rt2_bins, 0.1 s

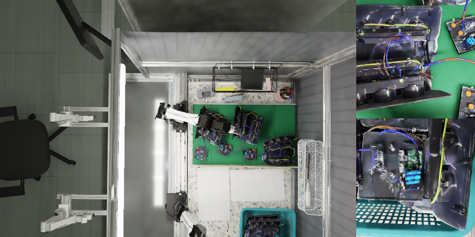R 421 -462 257, 46 2 -89, 0 -100 -2, 41. L 297 228 278, 67 -17 -72, -26 -97 0, 24. Camera 19 247 1993, -2 3 -100, 100 0 -2

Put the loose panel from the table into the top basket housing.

0 120 127 127 129 128 128 136 128 128 128 128 128 128 187
